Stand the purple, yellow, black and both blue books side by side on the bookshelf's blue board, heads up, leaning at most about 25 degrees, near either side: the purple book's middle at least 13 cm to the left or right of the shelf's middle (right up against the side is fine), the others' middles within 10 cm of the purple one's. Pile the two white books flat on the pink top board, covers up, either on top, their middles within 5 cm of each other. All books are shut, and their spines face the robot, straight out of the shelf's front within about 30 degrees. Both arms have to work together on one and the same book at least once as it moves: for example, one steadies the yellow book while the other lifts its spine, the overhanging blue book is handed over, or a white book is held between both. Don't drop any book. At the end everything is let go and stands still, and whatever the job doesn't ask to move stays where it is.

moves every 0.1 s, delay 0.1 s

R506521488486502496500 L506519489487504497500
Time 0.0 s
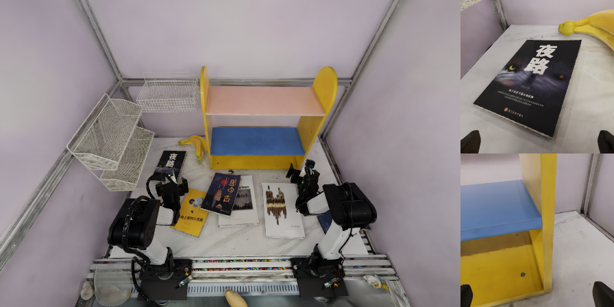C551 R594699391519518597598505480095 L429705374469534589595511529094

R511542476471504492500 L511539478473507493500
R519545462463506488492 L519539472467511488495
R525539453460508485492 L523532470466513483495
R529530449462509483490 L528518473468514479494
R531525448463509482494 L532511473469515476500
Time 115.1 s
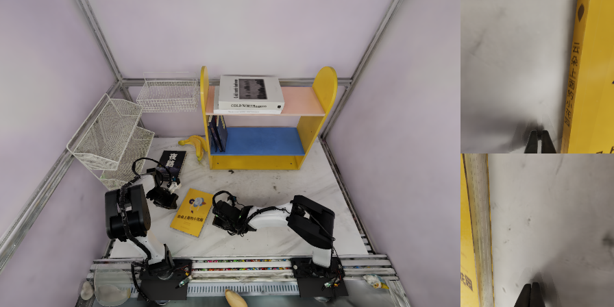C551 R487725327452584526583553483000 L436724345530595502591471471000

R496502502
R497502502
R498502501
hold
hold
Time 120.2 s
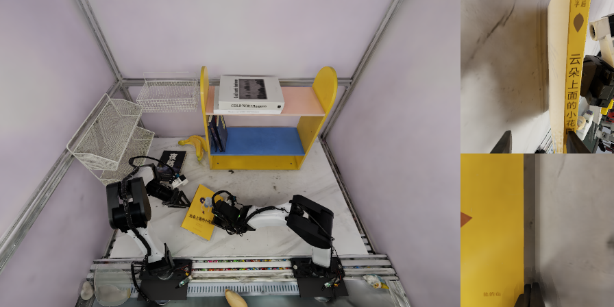C551 R486725328452584527582553480000 L457704339579560486557420481041

R506514495499498495500 L538486483488502477500
R506513496499498496500 L525495485492504487500
R505512496499498496500 L511500490496505495500
R503508497500498498500 L500499495500504499500
R500504499500498499500 L497496498500503500500
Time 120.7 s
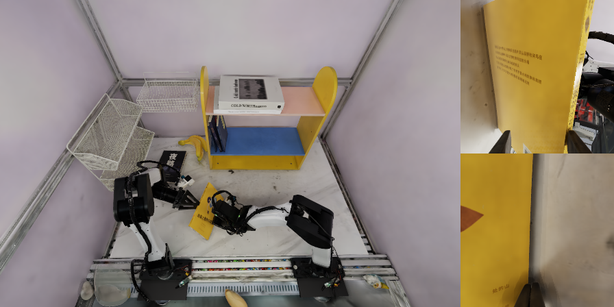C551 R486725328452584527583553481000 L468697336592536484535407492042

R499503499501499500500 L496495499
R498501500 L495494501500502501500
R498501500 L495494501
R498501500 L496495500
R498501500 L498495500
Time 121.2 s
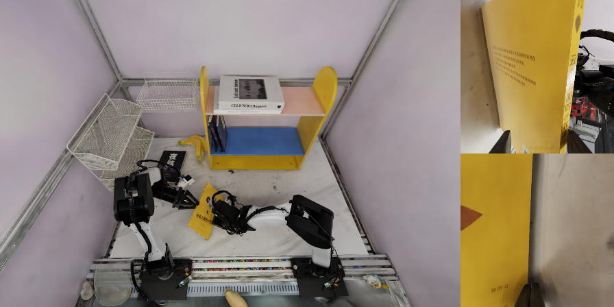C551 R486725328452584527583553482000 L468697336591537483535407489042

R498501500 L498495500
R498501500 L498494500
R498501500 L498494500
R498501500 L499494500
R498501500 L499495499
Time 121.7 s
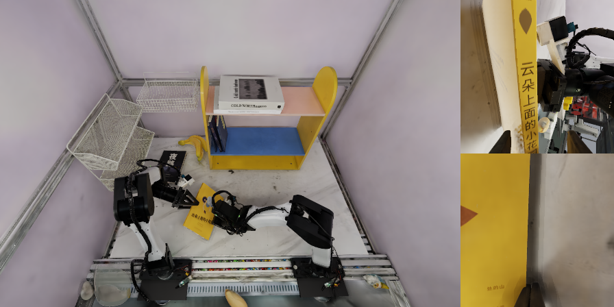C551 R486725328452584527583553482000 L467697336591538482536407488042

R498501500 L499497499
R498501500
R498501500
R498501500
R498501500 L501502504502499503500
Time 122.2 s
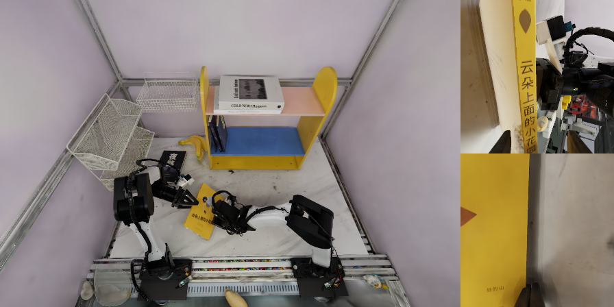C551 R486725328452584527583553482000 L467696336591537481536407489042

R498501500 L502506507505498507500
R498501500 L504507510509498513500
R498501500 L506507513514498517500
R498501500 L508507510514498520500
R498501500 L508509509512498522500
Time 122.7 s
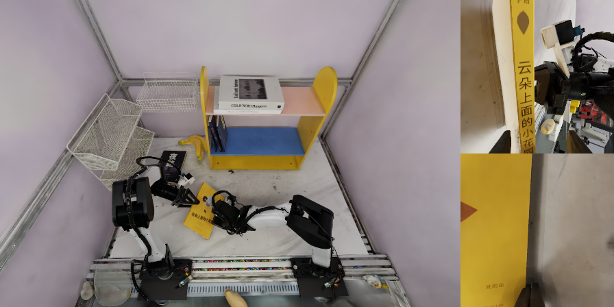C551 R486725328452584527583553482000 L468696337587547484545412485042

R498501500 L506512506510497522500
R498501500 L505513504508497521500
R498501500 L502513502506497518493
R498501500 L500513502505497515493
R498501500 L500511502504498511492
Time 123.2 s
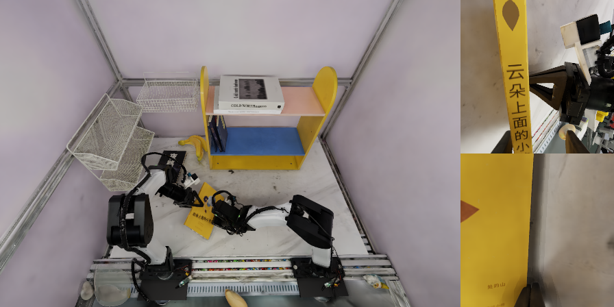C551 R486725328452584527583553482000 L470698335573568487565427479038

R498501500 L500509501504498508500
R498501500 L501505503505499505466
R498501500 L501503505505499503468
R498501500 L503502506506499502488
R498501500 L507498505505499498492
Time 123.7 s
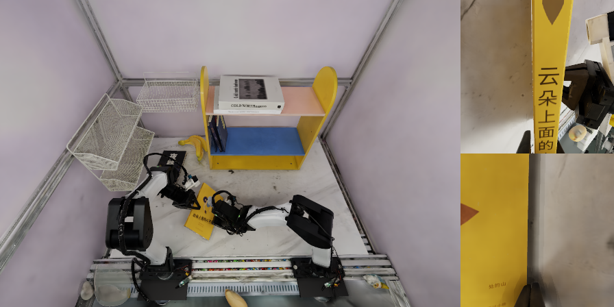C551 R486725328452584527583553482000 L468702334565575487573434480009

R498501500 L508497505505499497492
R498501500 L508497505505499497492
R502500498 L504491497500500497492
R507499496500499499500 L501484489495501497492
R513494495 L495475494496501496492
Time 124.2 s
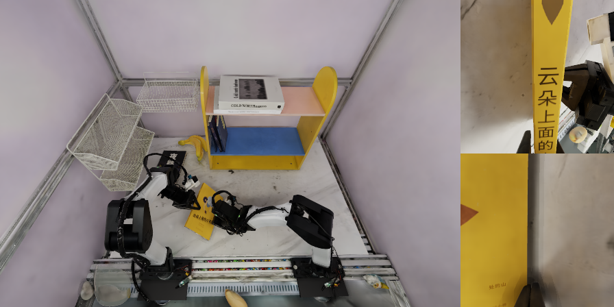C551 R486725328452584527583553482000 L468702334564576488574435480009

R518489493 L490466499498501496492
R519485492 L489467510503500496492
R515482493500499501500 L487474519508499497492
R508482496 L492484514506500498492
R502482499502500504500 L495491508504501498492
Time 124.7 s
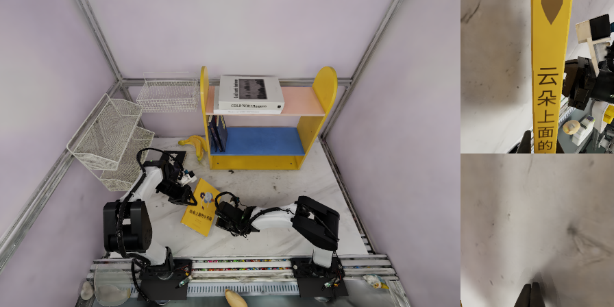C551 R492725325455586525585550482000 L465693336565575488573434480009

R498482500502500504500 L498494505
R497482500502500505500 L498495505
R498482501502500505500 L498495506
R498482501502500505500 L498495506
R496483502502500505500 L498496506
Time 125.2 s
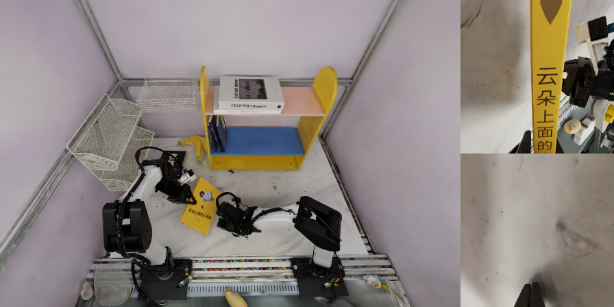C551 R493725325455586525585550482000 L465692336565575489572434478009

R495486502502500504500 L499498504
R496493502 L499499501
R497497501
R497498502
R497498501
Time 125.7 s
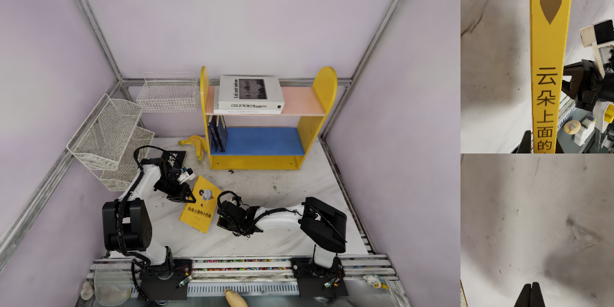C551 R492721325453584526583552482000 L464691337566574490571434477009

R498498502
R498498502
R498498502
R498498501
R498499500
hold
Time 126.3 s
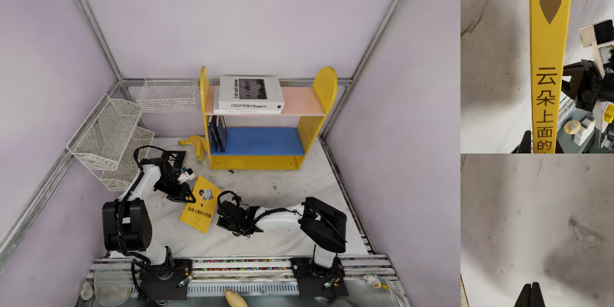C551 R492721325452584526583553482000 L464691337566574490571434477009

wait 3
R510498501 L503497519512495502493
R520497500500499500500 L506494539523491503493
R542497498499498499500 L514480550535485504493
R562500496498497498500 L521468551542481504493
R572502495498498497500 L526461542542477503493
R571502494497498497500 L526457540542474503493
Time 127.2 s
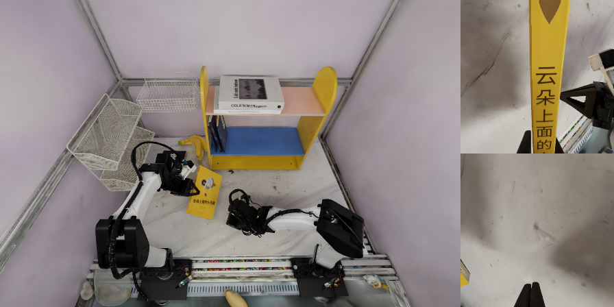C551 R505718326452583528583554483000 L469686347563575518576444467009

R556501494498497498500 L523458538540471502493
R543503494498497499500 L521458539540469501493
R525506492497497499500 L518456540540468500493
R514510491496497498500 L515452542542467498493
R507511491496497497500 L512444544544467496493
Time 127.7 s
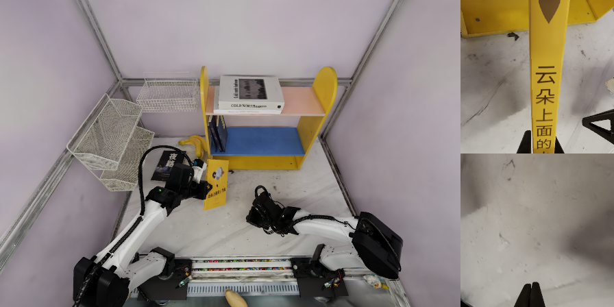C551 R522715328450581530581556483000 L483678350552565555586463464009

R507511491496498497500 L510435543547466493493
R507511492496499497500 L509429540549466490493
R507511492496499497500 L509427537549466488493
R507511492496499497500 L505432532546466488493
R507510493497499498500 L501435527543467488493
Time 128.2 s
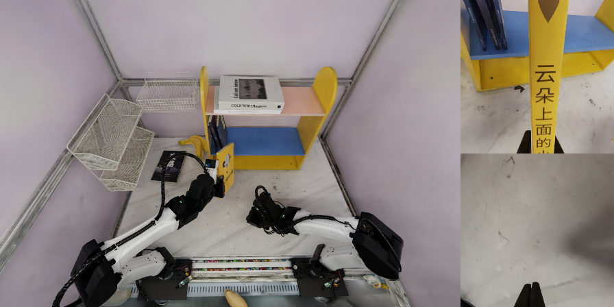C551 R522715327450582529582556484000 L494669358535538585593480470009

R505508495497499498500 L495438521540469488493
R503504498 L491442516537471488493
L489450511533473490493
L488458507529475492493
L490475505520480498493
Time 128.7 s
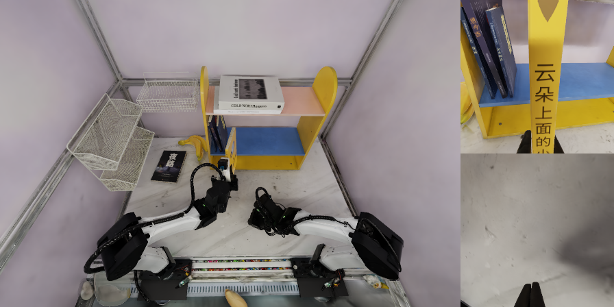C551 R524717325451584526583553483000 L502661366516507598598493484009

L491490504513483503493
L489488501510486499493
L488482499509489495493
L487474497509491490493
L486471496509492488493
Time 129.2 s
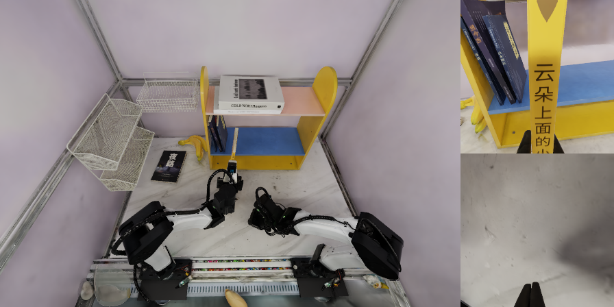C551 R524717325452584526583553483000 L503665368508501600599507492009

L487473496509492488493
R498499501 L487473496508492488493
R498499501 L488475496508493488493
R498498501 L490479497507494489493
R498497501 L492481498506496491493
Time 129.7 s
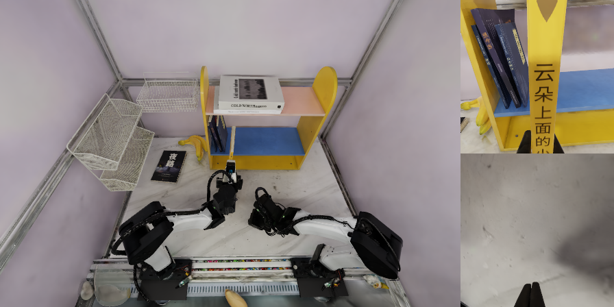C551 R524718325452584525583553483000 L502662368503497600600504497009

R498497501 L495486498504498493493
R499498501 L498491499503500496493
L500494499502501497493
L502497500
L502500500
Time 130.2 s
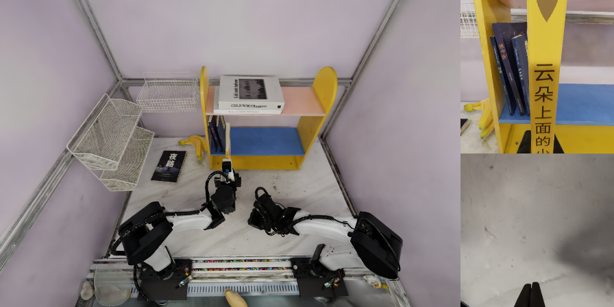C551 R524718325452584525583553483000 L499658367498492600600497501009

L502501500
L502501500
L502502500
L502502500
L502502500
L501502500
L501502500
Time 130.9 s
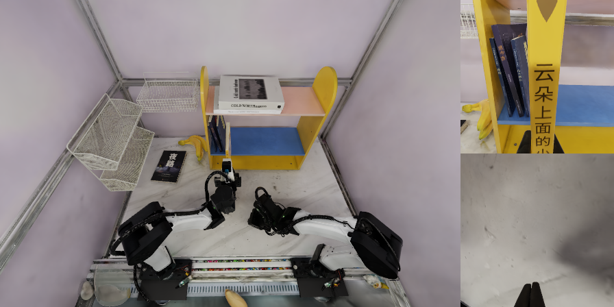C551 R524718325452584525583553483000 L500658367499492600600496500009

L501503500
L500502500
L500502500
L500502500
hold
hold
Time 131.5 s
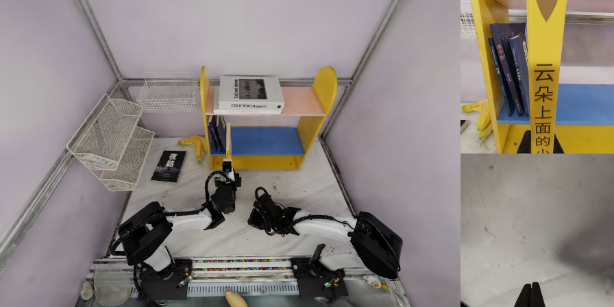C551 R524718325452584525583553483000 L500658367500492600600497500009

hold
L501501503
L503500505
L504500508
L504500508
L505501509
L505504511
L505505513
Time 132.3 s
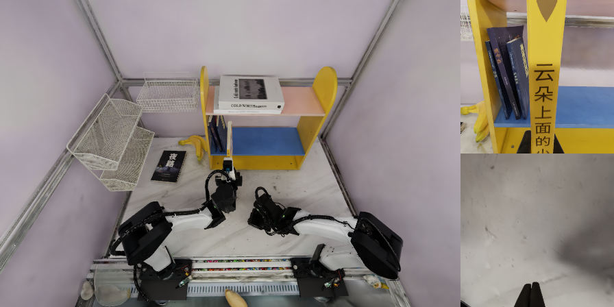C551 R524717325452584526583553483000 L501657368501491600600496499009

L504505512
L503505512
L502506513
L502506515
L502506514
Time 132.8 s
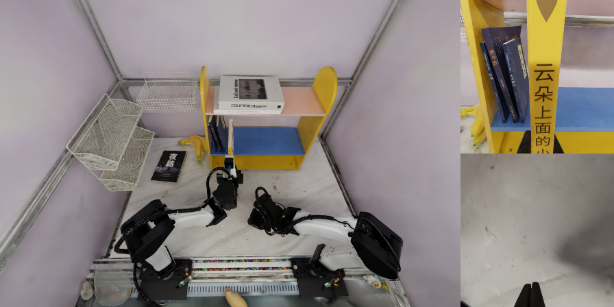C551 R524717325452584526583553483000 L502656370501491600600497499009

L502506514
L502505514
L502505515
L501505514
L502505511
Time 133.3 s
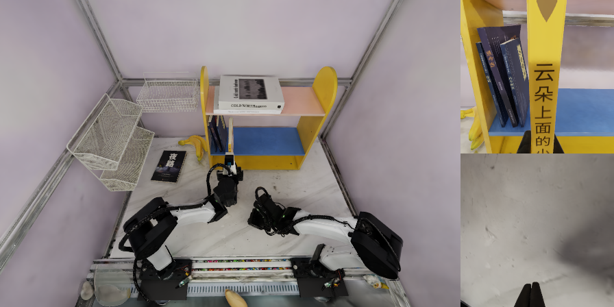C551 R524717325451584526583553483000 L502657374501492600600497499009

L501506508
L501506507
L501506507
L501506507
L501506507
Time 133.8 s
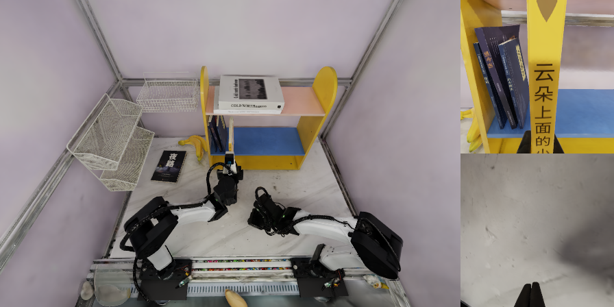C551 R524717325451584526583553483000 L502657375501492600600497499009

L500505505
L500502502
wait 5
L500500505500500501493
L501501509499501501493
L502502520
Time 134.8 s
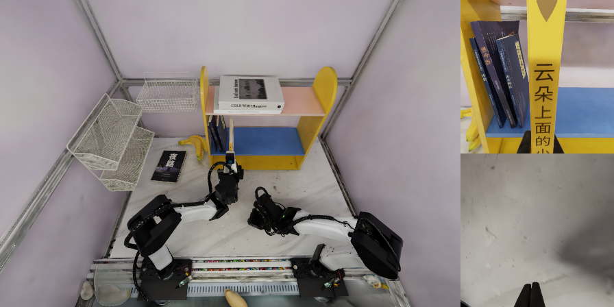C551 R524717325451584526583553483000 L503658377500493600600497499009

L502504528
L502507538
L501509543498502501493
L501508545498503501493
L501506545498503500493
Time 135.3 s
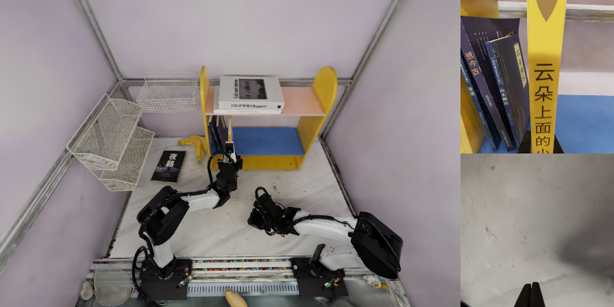C551 R524717325451584526583553483000 L501659391499493600600497501009

L501504540499503499493
L500504536500503498493
L498506529500503497493
L496508525500502497493
L495507517
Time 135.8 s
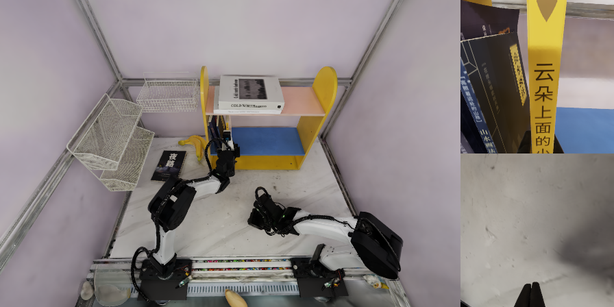C551 R524717325451584526583553483000 L499661407499493600600494501009

L495504510
L497503504
L498502501502501499493
L499506500
L499509500501500500493
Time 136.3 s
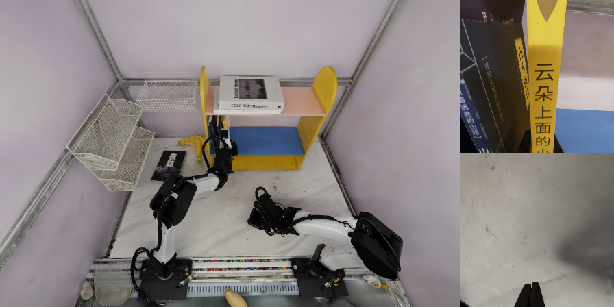C551 R524717325451584526583553483000 L497663411500493600600493500009

L499509499
L499508498499500500493
L498508498
L498508498
L498508498
